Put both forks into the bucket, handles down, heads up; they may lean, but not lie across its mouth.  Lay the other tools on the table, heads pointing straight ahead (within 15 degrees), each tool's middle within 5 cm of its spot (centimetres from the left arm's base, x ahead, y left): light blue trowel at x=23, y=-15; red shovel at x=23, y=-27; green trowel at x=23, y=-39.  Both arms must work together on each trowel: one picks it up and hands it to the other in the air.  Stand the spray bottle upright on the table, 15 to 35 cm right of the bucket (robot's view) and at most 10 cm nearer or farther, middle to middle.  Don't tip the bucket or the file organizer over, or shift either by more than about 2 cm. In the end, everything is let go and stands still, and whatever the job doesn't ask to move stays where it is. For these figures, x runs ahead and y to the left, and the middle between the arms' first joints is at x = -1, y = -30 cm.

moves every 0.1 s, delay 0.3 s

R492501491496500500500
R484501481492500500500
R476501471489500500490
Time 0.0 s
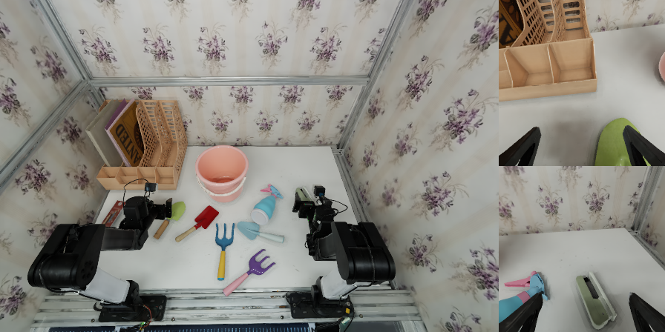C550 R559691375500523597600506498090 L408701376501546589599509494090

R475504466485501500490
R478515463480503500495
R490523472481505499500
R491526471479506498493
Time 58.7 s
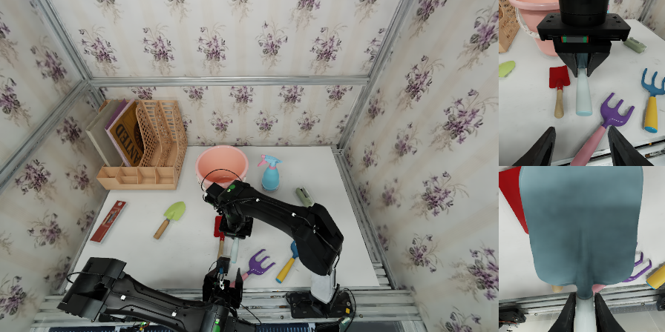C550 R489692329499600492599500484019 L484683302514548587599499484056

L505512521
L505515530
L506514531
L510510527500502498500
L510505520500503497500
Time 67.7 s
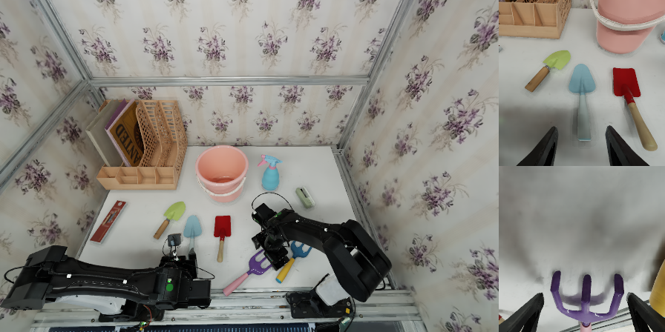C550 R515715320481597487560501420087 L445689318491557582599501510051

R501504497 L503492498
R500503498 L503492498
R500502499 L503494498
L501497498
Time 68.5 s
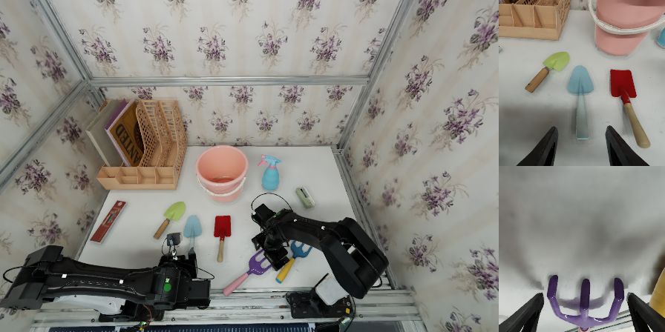C550 R515717319482597486562500421087 L446687317492557582600500510051

hold
R500500500500500500460
R500500500500500500460
R500500500500500500460
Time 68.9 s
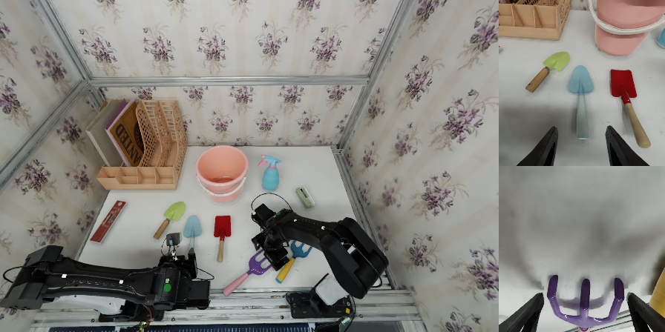C550 R515717319482597486562500421087 L446687317492557582600499510051

R500500500500500500460
R500500500500500500460
R500491500
R500483500
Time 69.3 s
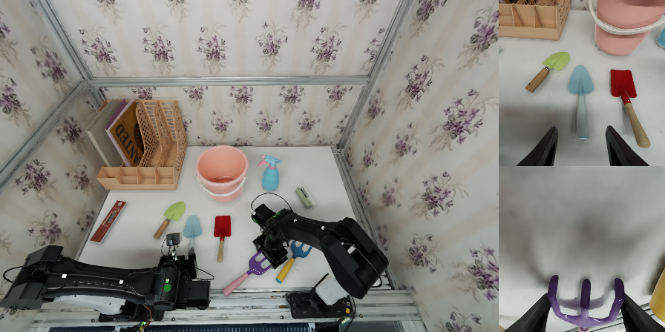C550 R515717319482597486562500421070 L446687317492557582600499510051

R500467500
R499452501
R499446501
R502449497
R505467493
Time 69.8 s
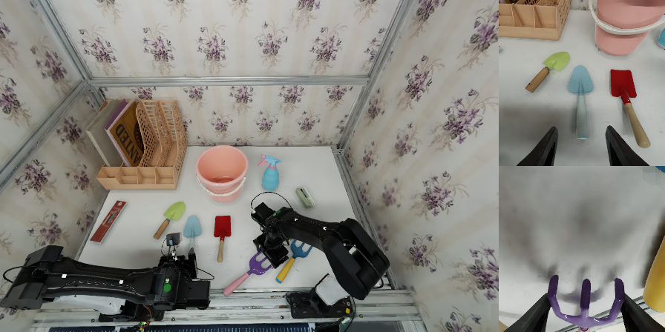C550 R515713319483597485562499421070 L446687317492557582600499510051

R506481492498500498490
R506491493
R503492497
R501492499
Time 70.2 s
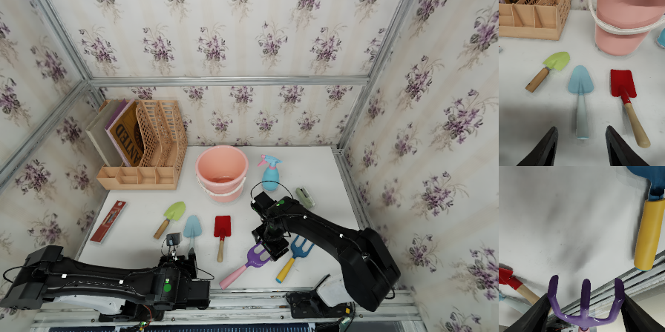C550 R513700321481597487562501421070 L446687317492557582600499510051

R501492500
R500492501
R499494502
R499497502
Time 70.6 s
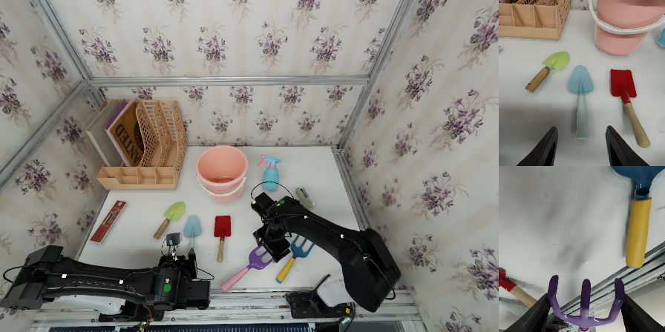C550 R515699319483597485562499421070 L446687317492557582600499510051

hold
hold
hold
R498494504502498500490
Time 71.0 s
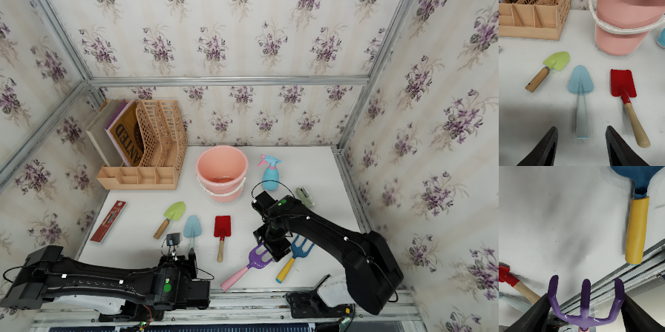C550 R515698319482597486562500421070 L446687317492557582600499510051

R496488507505496500490
R494477513510492500490
R494470517513489499490
R494464519516486498490
R494462521517485498490
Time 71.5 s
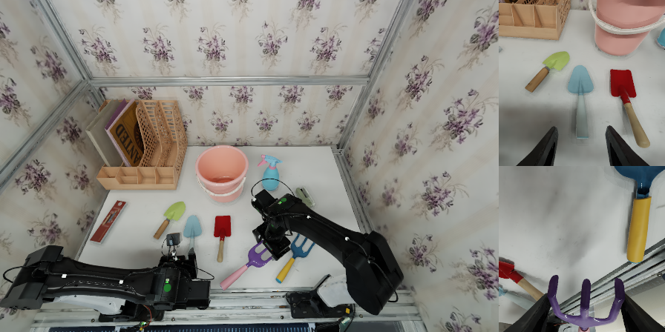C550 R514695321481597488563503422070 L446687317492557582600499510051

R497472516514488497490
R498473516514488497490
R497471517515487496490
R497473517514489497490
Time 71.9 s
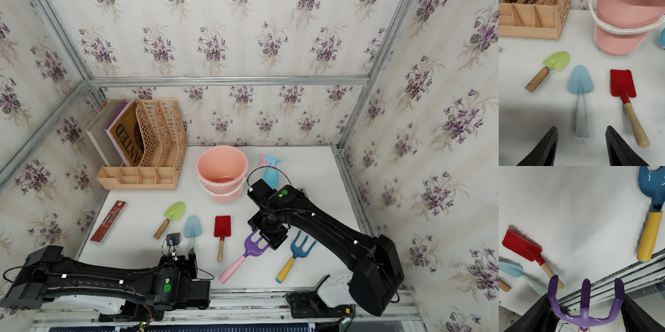C550 R510683327480598501571515432070 L446687317492557582600499510051

R494470520516488497490
R495470521516487497490
R495474518514488497490
R493472522515488497490
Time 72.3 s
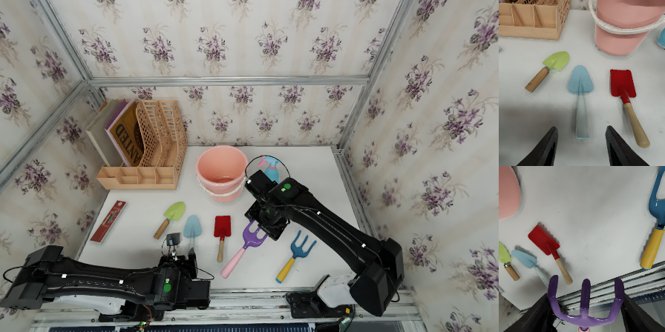C550 R508673332480597512579523443070 L446687317492557582600499510051

R492472523516487496490
R492476521514489496490
R490473523516488497490
R490471524517487497490
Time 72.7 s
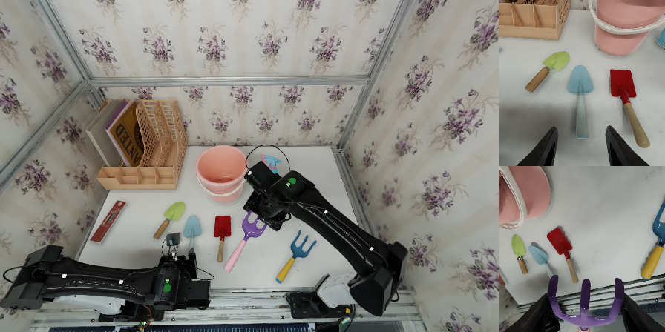C550 R507663336478595523584530456070 L446687317492557582600499510051

R490475522515489497490
R489472524516488497490 L498501503498501500500
R488470526517487497490 L496501505496501501500
R488474524515489497490 L496502505496502501500
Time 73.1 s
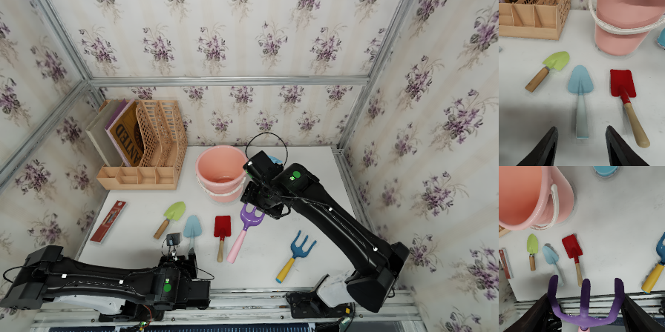C550 R505653342475591534589535471070 L446687317492557582600499510051

R488470526517488498490 L492505507494503503500
R488468528518488498490 L490508509492504504500
R489471526516490498490 L489510509493504505500
R487468529518489499490 L489511510491506506500
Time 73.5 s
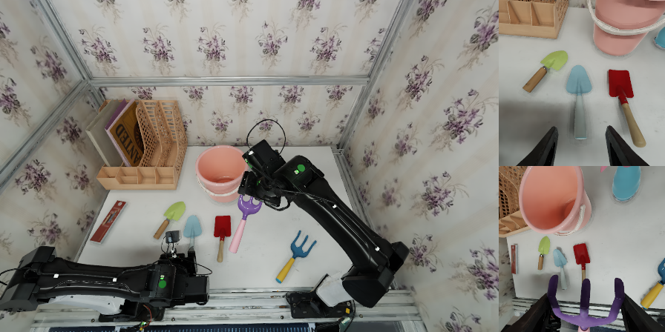C550 R502644346472586542592537487070 L446686318495559580600497509051

R487466532519488499490 L489514512488508506500
R488470530517490500490 L490513511489507505500
R484467533519489501490 L491513511488510505500
R481465534520487501490 L492515512486512506500
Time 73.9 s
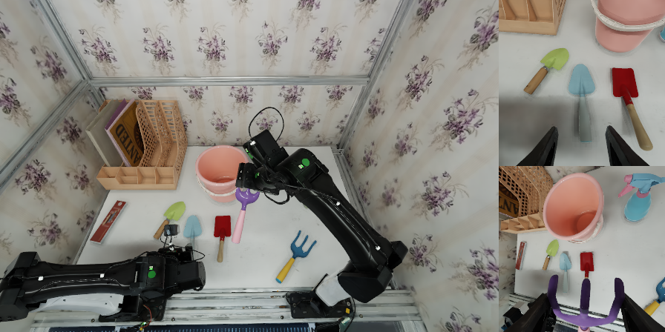C550 R499634350467580549593536503070 L443687322495565576600499507051

R481471531518489501490 L493514511488510505500
R478470534519487502490 L494513511487512505500
R476469536520486502490 L494514512485514504500
R479473533518489503490 L495512511488511503500
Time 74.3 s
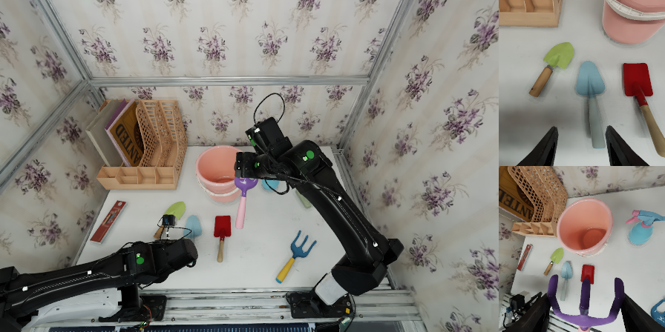C550 R497626357462573557592533519070 L438689326495573568600503504051

R476472537520487503490 L497510512488513502500
R473472539521485503490 L499509514486514501500
R476475535518488504490 L499506514489510500500
R473476539520487504490 L501504516489512499500
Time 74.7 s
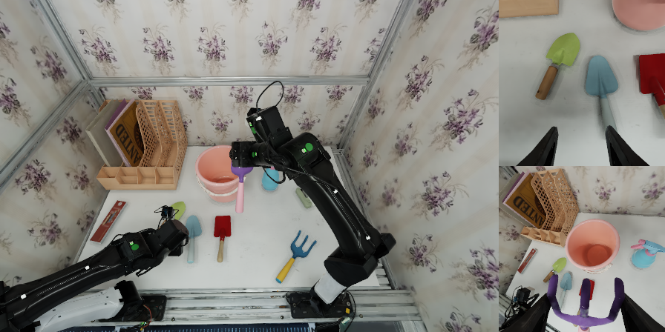C550 R494620363456566561590529533070 L433692330495582558600508498051

R471476540522485504490 L500504517489513499500
R475477536520488504490 L499503516491510499500
R472478540521487505490 L498504516491511499500
R469478542522485505490 L498505516489512500500
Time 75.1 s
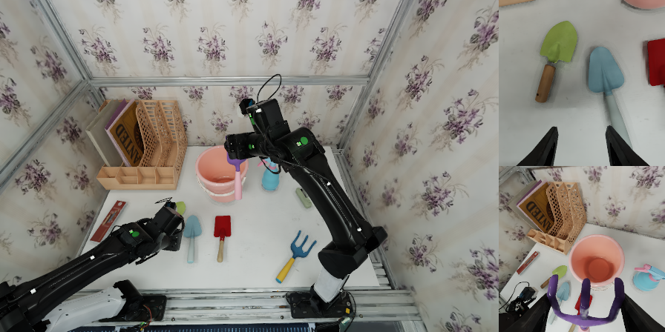C550 R489616371449559563585523547070 L430694333497589546599509490051

R473478538521487505490 L496504515490509500500
R471481541522487505490 L495505515489510500500
R469483541522485505490 L494505514488510500500
R472482537521487505490 L493505513490508500500
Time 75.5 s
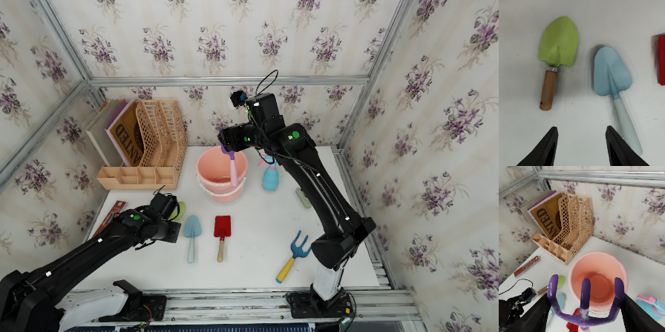C550 R483615381441550563578516560070 L428696339498594535598509482051

R474496534519486505490 L494506512490508500500
R476508528516486504490 L493506510489509500500
R475515526515485504490 L492506512488508500500
R477525523512486503490 L491507513488508500500
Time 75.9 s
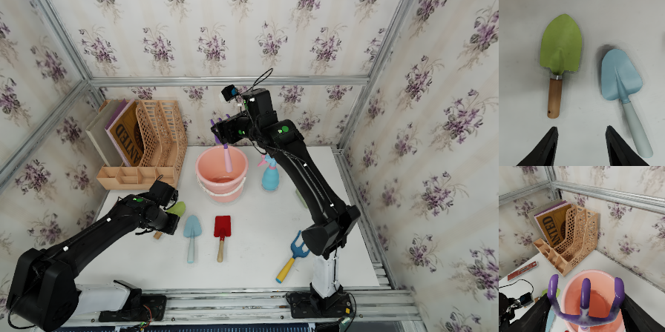C550 R477615390433542562571509570070 L425697343497597525597509475051

R479532519510487502490 L491507511488508500500
R482537515507488502490 L491507510488507500500
R486523513507490503490 L493506506491506500500
R486523513507491504490 L493506505490505500500
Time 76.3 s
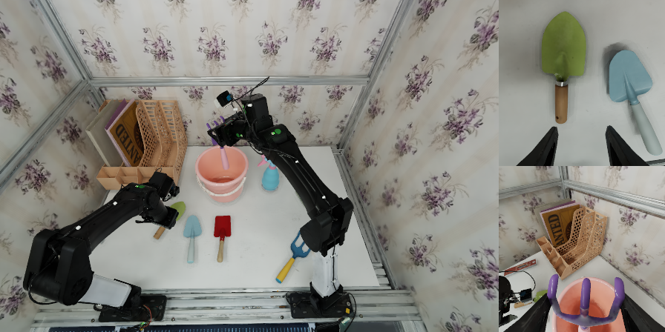C550 R472623395426539556561504579070 L422698348497599514595507469051

R486526513507490503490 L492507506489506500500
R486536512506490502490 L490508510488505500500
R488529512505491502490 L492507506490504499500
R488532512505492502490 L492510503489504500500
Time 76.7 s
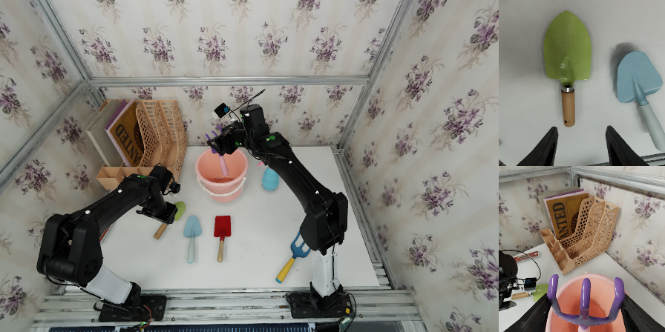C550 R469634396422540549554503584070 L420699352495600506593506463051

R487532512505491503490 L493513502488504500500
R486537511505490503490 L492516505487504501500
R484544512504490502490 L493524501488503501500
R484544512504491502490 L495527497491502501500
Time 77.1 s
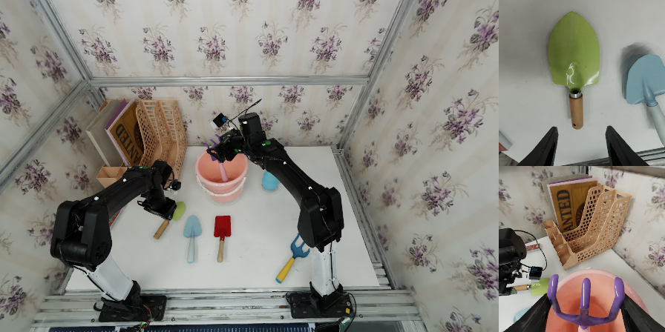C550 R467645397420541543548503588070 L418701355494600497591504459051

R485538510504492502490 L496527495493501501500
R489523508505493503490 L497521496496500500500
R489517507505494503490 L497521495496500500500
R489515506505494503490 L497520495497500500500
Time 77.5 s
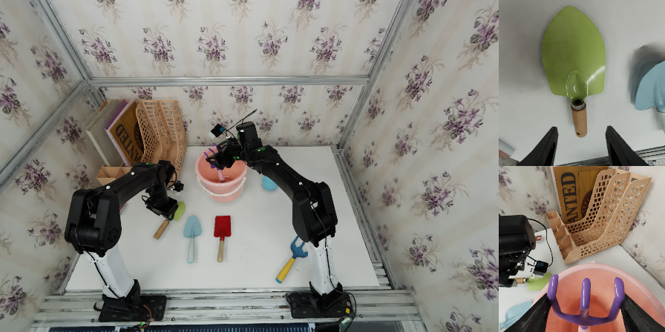C550 R464659399417543536541503591070 L417706357493599488590501456051

R489517507504495503490 L497521495497499500500
R489519507504495503490 L497520495497499500500
R489516506504496503490 L497519495497499500500
R490511505504496503490 L497516495497499500500
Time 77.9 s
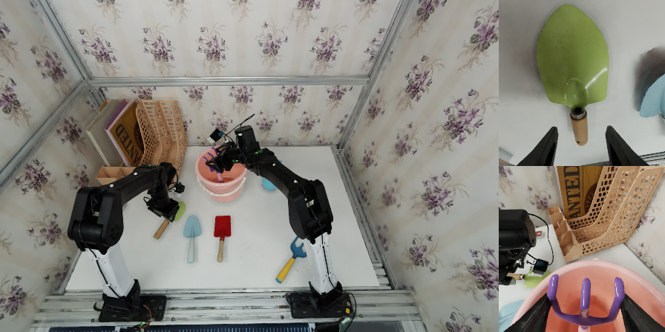C550 R462664399416543533538502593070 L417709357492599487590501456051

R491510504504496504490 L497516494497499500500
R491511505504496503490 L497516494497499500500
R490513504503496503490 L497517493497500500500
R491514504503496503490 L497517493496500500500
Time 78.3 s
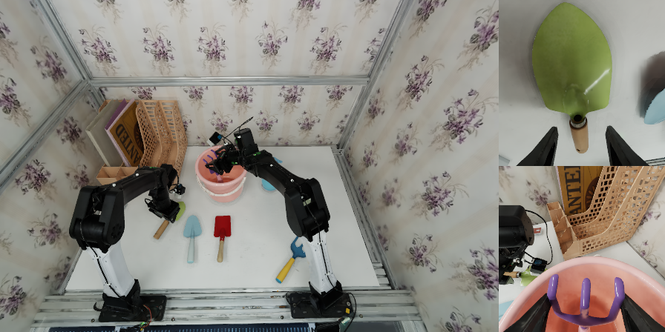C550 R461668400416544532537502593070 L417712358492599487590501456051

R492510504503497503490 L497515493496499500500
R493506504503497504490 L497513494496499500500
R493504504503497504490 L497511494497499500500
R493504504503497504490 L497510494497499500500
